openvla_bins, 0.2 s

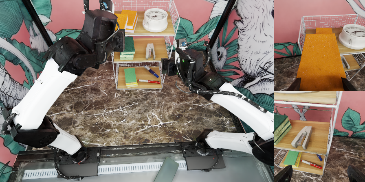R 159 -144 705, -19 -57 80, 98 -16 12, 87. L -82 -208 563, 12 -59 80, 99 10 -8, 54. Camera 838, 0 -57 -82

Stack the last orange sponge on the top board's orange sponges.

128 128 128 128 128 128 242 131 111 143 128 129 130 36
